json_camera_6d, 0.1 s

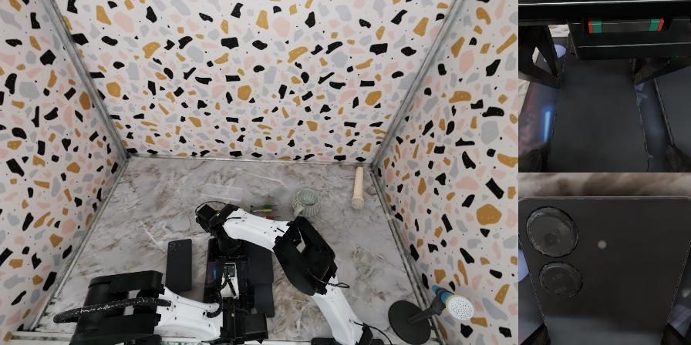R -96 287 837, -3 67 74, 100 -2 6, 80. L -86 341 774, -5 -26 96, 100 -1 5, 94. Camera 831, 3 -68 -74
{"right": {"position": [-0.096, 0.287, 0.837], "rotation": [-0.054, -0.742, 0.668, 0.998, -0.017, 0.061], "gripper": 0.080}, "left": {"position": [-0.086, 0.341, 0.774], "rotation": [0.003, -0.966, -0.259, 0.999, -0.011, 0.050], "gripper": 0.094}}

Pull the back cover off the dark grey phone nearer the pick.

{"right": {"position": [-0.089, 0.302, 0.845], "rotation": [-0.049, -0.723, 0.689, 0.999, -0.036, 0.033], "gripper": 0.060}, "left": {"position": [-0.086, 0.343, 0.776], "rotation": [-0.005, -0.965, -0.261, 0.999, -0.017, 0.045], "gripper": 0.095}}
